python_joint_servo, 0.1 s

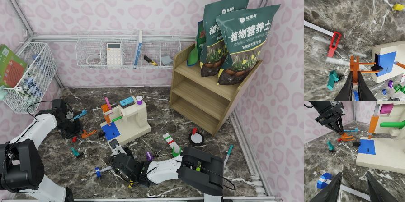R joints 72 105 50 26 26 18, 218 125 95, 66 61 -43, 65 -76 -8, 56. L joints 8 93 66 -50 13 -18, 332 315 87, 24 -19 -95, 40 -88 28, 8. Camera -122 -55 879, 64 0 -77, -1 -100 -1
right.servo_j([1.258, 1.825, 0.880, 0.452, 0.459, 0.314])
right.gripper.move(0.056)
left.servo_j([0.148, 1.619, 1.149, -0.878, 0.219, -0.322])
left.gripper.move(0.008)

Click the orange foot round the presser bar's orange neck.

right.servo_j([1.274, 1.849, 0.854, 0.495, 0.465, 0.318])
left.servo_j([0.196, 1.521, 1.040, -0.691, 0.355, -0.179])
left.gripper.move(0.000)
